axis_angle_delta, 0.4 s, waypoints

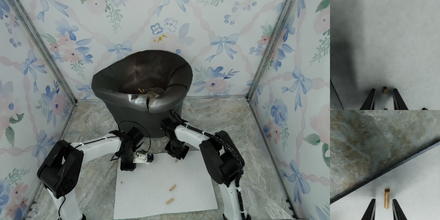R 319 -94 25, 1 1 -100, -49 -87 -1, 24. L 273 131 17, 0 0 -100, -100 -8 0, 25. Camera -115 -73 876, 66 3 -75, 0 -100 -4

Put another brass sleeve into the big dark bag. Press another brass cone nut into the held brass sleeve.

right position: -0.2 -0.2 -0.8; rotation: -0.56 0.83 -0.07 0.9; gripper: 2.5
left position: 0.0 0.0 0.0; gripper: 2.5
